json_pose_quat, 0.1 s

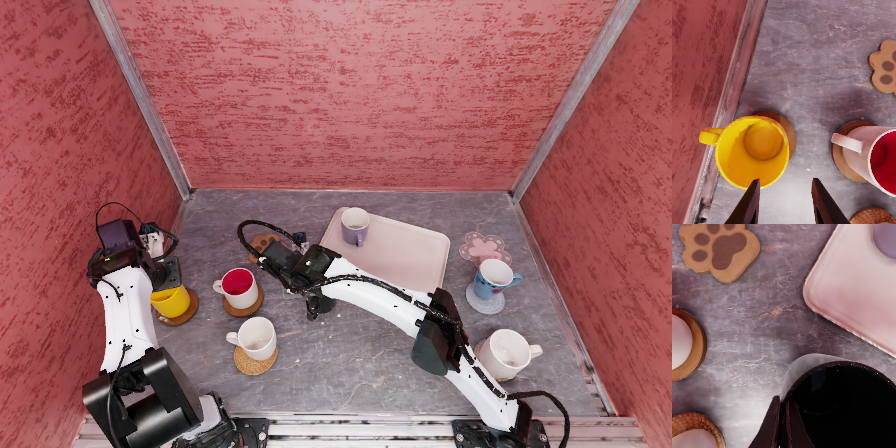R 315 134 122, 47 8 -88, 17 -98 1, 6. L 298 452 175, 47 12 -87, 25 -97 1, 39. Camera -119 62 883, 63 0 -77, 0 -100 1
{"right": {"position": [0.315, 0.134, 0.122], "rotation": [0.017, -0.965, -0.085, -0.247], "gripper": 0.006}, "left": {"position": [0.298, 0.452, 0.175], "rotation": [0.028, -0.960, -0.124, -0.250], "gripper": 0.039}}

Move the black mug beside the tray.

{"right": {"position": [0.314, 0.134, 0.121], "rotation": [0.022, -0.964, -0.084, -0.252], "gripper": 0.000}, "left": {"gripper": 0.040}}
